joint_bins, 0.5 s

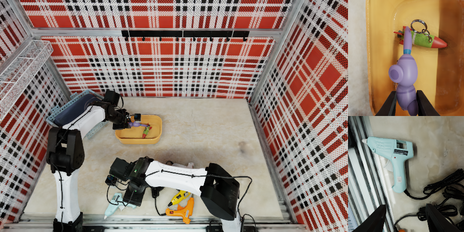R joints 70 108 85 -53 -5 -10, 133 84 94, 0 25 -97, 98 -19 -5, 55. L joints -10 126 104 -44 17 79, 501 164 76, 31 -35 -88, -94 -1 -33, 27. Camera -116 -71 894, 64 -1 -77, 0 -100 1

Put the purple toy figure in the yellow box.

135 135 135 125 132 130 161 128 129 126 130 128 128 0
